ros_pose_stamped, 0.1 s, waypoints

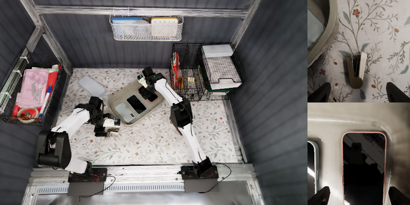R 508 -27 46, 27 19 -94, 67 -74 4, 84. L 244 207 62, -3 -34 -94, -100 7 1, 83. Camera -117 -31 992, 50 -3 -87, -3 -100 2
right_pose: {position: {x: 0.5080, y: -0.0272, z: 0.0462}, orientation: {x: -0.919, y: -0.356, z: -0.164, w: 0.040}}
right_gripper: {position: 0.0842}
left_pose: {position: {x: 0.2440, y: 0.2073, z: 0.0617}, orientation: {x: 0.672, y: -0.720, z: 0.113, w: 0.129}}
left_gripper: {position: 0.0831}

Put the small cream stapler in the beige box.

right_pose: {position: {x: 0.5104, y: -0.0268, z: 0.0510}, orientation: {x: -0.919, y: -0.354, z: -0.169, w: 0.037}}
right_gripper: {position: 0.0829}
left_pose: {position: {x: 0.2447, y: 0.2064, z: 0.0620}, orientation: {x: 0.670, y: -0.723, z: 0.111, w: 0.126}}
left_gripper: {position: 0.0824}
